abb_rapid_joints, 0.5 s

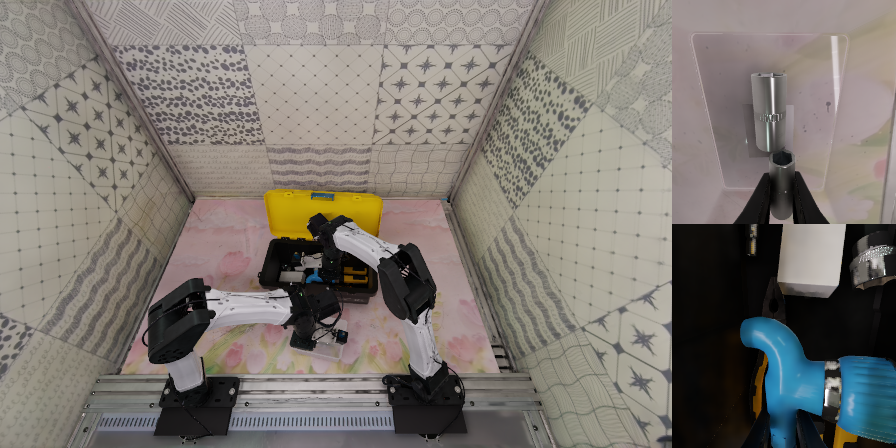R joints 38 119 97 -65 -9 -48, 307 -34 81, -7 16 -98, 99 -7 -8, 18. L joints -65 103 64 -47 1 37, 129 14 32, -1 -6 -100, -98 21 0, 17. Camera -126 -63 882, 64 0 -77, -1 -100 0
T_ROB_R: MoveAbsJ [37.7,118.7,97.1,-65.3,-9.2,-48.5], vmax, fine, tool0;
T_ROB_R: g_MoveTo 18.1;
T_ROB_L: MoveAbsJ [-65.3,103.4,63.6,-47.3,0.6,36.8], vmax, fine, tool0;
T_ROB_L: g_MoveTo 16.9;

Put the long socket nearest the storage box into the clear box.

T_ROB_R: MoveAbsJ [38.1,122.0,94.2,-60.2,-8.3,-47.6], vmax, fine, tool0;
T_ROB_R: g_MoveTo 0.0;
T_ROB_L: MoveAbsJ [-65.4,103.4,63.6,-47.3,1.0,36.6], vmax, fine, tool0;
T_ROB_L: g_MoveTo 10.3;
